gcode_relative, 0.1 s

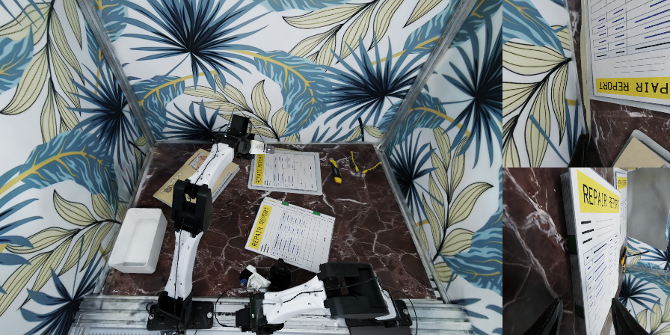R 129 -8 62, 86 -19 -48, 44 -21 87, 50. L 577 67 164, 59 -38 -71, -72 15 -68, 2. Camera -105 79 896, 62 0 -79, -1 -100 -1

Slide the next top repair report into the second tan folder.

T1 G91 G1 X4.9 Y-1.0 Z-4.5 A-1.1 B-0.1 C-0.6 S50.2
T2 G91 G1 X0.0 Y0.0 Z0.0 A0.0 B0.0 C0.0 S0.0
